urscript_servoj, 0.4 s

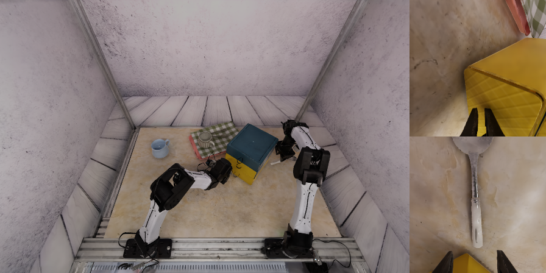R joints -9 135 120 -75 -1 67, 451 -384 65, -1 1 -100, -97 -22 0, 47. L joints -48 122 67 16 -5 -96, 377 -80 40, 60 -51 -62, 48 -40 78, 6. Camera -129 57 903, 66 0 -75, 0 -100 0
servoj([-0.1608, 2.3581, 2.0882, -1.3047, -0.0134, 1.1642]) # right
rq_move(129) # right
servoj([-0.8342, 2.1236, 1.1680, 0.2777, -0.0903, -1.6673]) # left
rq_move(239) # left

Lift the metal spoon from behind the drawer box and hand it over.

servoj([-0.1640, 2.3704, 1.9440, -1.1277, -0.0113, 1.1402]) # right
servoj([-0.8326, 2.1335, 1.1834, 0.2694, -0.0897, -1.6679]) # left
rq_move(238) # left
